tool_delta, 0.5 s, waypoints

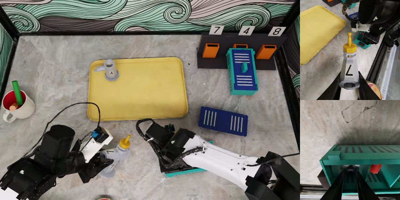R 82 866 170, 1 100 -1, 99 -1 15, 29. L -124 749 171, 66 70 28, 56 -21 -80, 36. Camera 901, 0 90 43, 100 0 0

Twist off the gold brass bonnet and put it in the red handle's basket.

R510500426509498508521 L498471509502514533464
